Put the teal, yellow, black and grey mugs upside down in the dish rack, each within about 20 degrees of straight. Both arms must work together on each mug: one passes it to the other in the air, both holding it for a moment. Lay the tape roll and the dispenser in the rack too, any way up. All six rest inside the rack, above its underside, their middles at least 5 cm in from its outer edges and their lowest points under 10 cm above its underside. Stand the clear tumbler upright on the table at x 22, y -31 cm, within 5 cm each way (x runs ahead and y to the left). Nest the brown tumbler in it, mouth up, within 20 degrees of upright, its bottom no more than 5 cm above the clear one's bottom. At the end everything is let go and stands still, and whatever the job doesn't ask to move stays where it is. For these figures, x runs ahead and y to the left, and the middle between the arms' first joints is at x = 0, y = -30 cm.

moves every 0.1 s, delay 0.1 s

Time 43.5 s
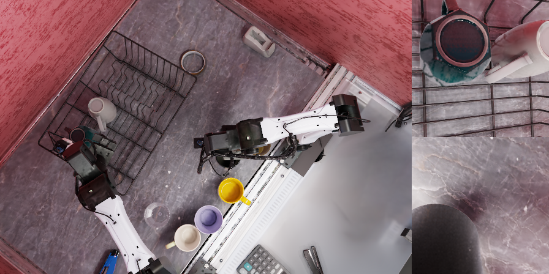C582 R518806289477597505494493600008 L420789285472581551552468579094

R461469501497486532492 L541475483508499473500
R457469499497486533492 L542474484508499472500
R455465497497486535492 L543474484508499472500
R452460495496485537492 L544476484507499471500
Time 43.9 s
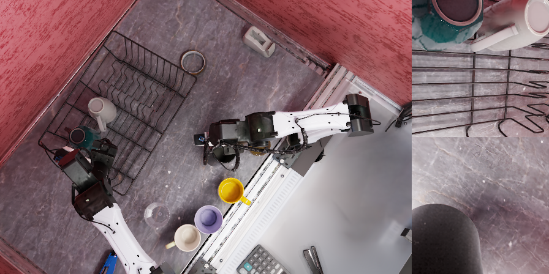C582 R512804292458591501486492599008 L427785281487582555541454579094

R451454494496485539492 L544477483506499471500
R450450494497485541492 L545478482505499471500
R451445493498484542492 L545479482504499470500
R451441492498484543492 L545480482504500469500
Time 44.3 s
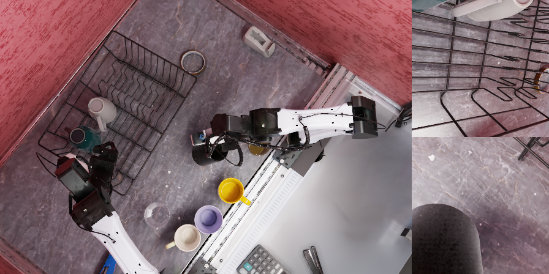C582 R504802292440580494477490597008 L434780278502580561528441576094

R452435492498484544492 L545480481504500468500
R461438492499487538492 L538484484502501475500
R463435491499487539492 L539483484502501475500
R464432491500486541492 L540481484503501474500
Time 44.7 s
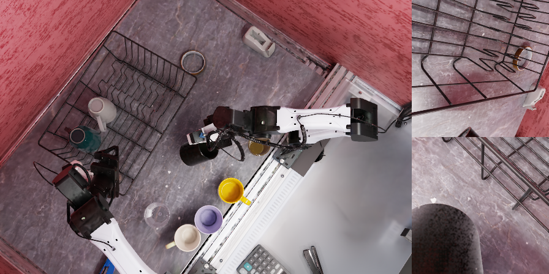C582 R496798292426565486470486594008 L440776275516575564514434574094

R463430493500485543492 L542478482503500471500
R469434493500488538492 L535481484502500475500
R470431493501487539492 L536480485503501475500
R472429492501486541492 L537480485502501472500
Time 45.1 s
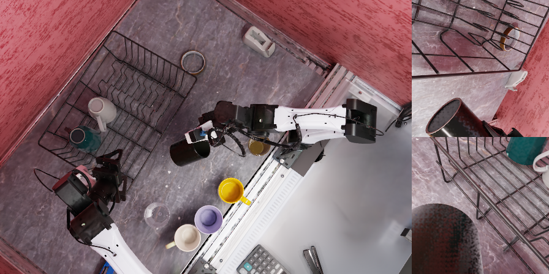C582 R489793292416549478465481592008 L445773272526570566502431572094

R473427494502485543492 L540478483502501469500
R475424494503485545492 L540474482503501468500
R483427492504487540492 L536478484502501474500
R487425492505487541492 L536477485502501473500
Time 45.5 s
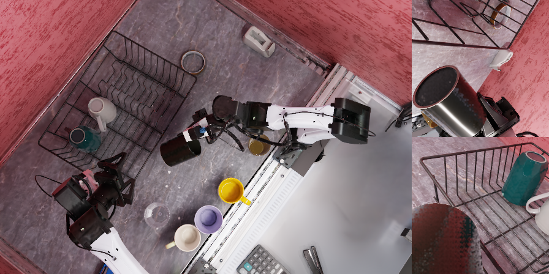C582 R483788292410532470462475589008 L450770270538562569487430570094

R490424493506486543492 L536476486502501472500
R493431495506488540492 L534480489501502474500
R497437495506490535492 L531484493501502478500
R502439493506491532492 L529488496501502482500
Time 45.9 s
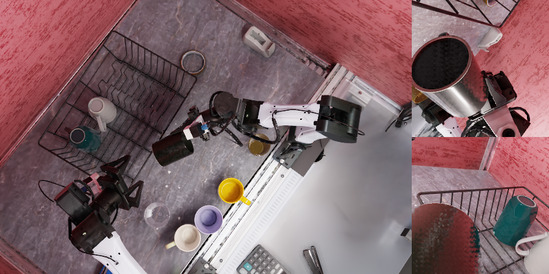C582 R478782292408514463460466585008 L455767268546555570476431569094

R503440493506492530492 L528490498500502485500
R504445495506494528492 L526488500501502487500
R504450497505495526492 L526487501502503488500
R505453498505496523492 L523488498502503489500
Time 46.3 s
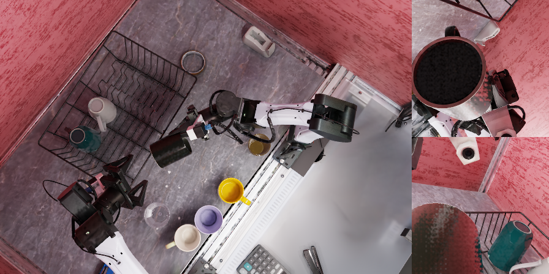C582 R477777291410503457460460582008 L458768269548552571471434569094

R505457499504497520492 L521487496501503490500
R506459498504498518492 L519487495501503490500
R505460499503499518492 L520487495501504490500
R505461499503499517492 L520487494501504491500
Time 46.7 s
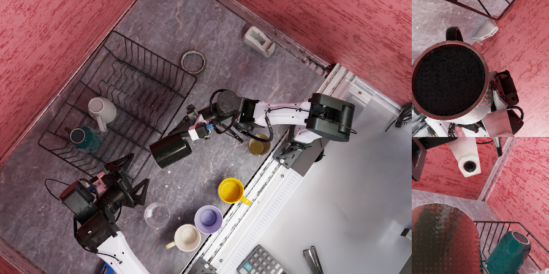C582 R477775290411500455459457581008 L458768269548551571469434568094

R505463499503499516492 L520487494501504491500
R504468499502499514492 L518489494501503492500
R503472499502500512492 L513492495500502493500
R503476500502500510492 L508497497500502495500
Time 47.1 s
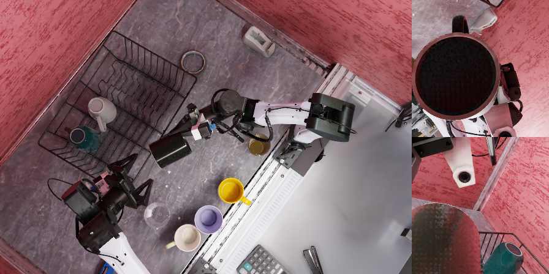C582 R478771290411494454462453580008 L462765269552548571468434568094

R502481500501500507492 L503501499499501497500
R501486500501500505492 L501503500
R500491501 L499503501
R499496501 L498504501
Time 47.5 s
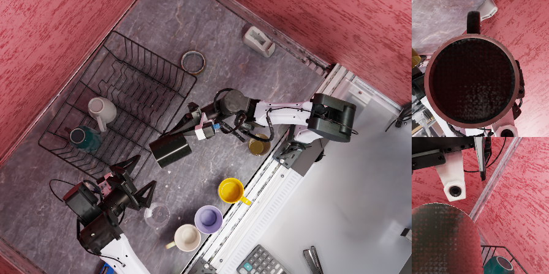C582 R479767290412488453465450579008 L463764268554546570466435568094

L498503501
L498503501
L498503501
L498503501
R499502500 L498503501
R499502500 L499503501
R499502500 L499503501
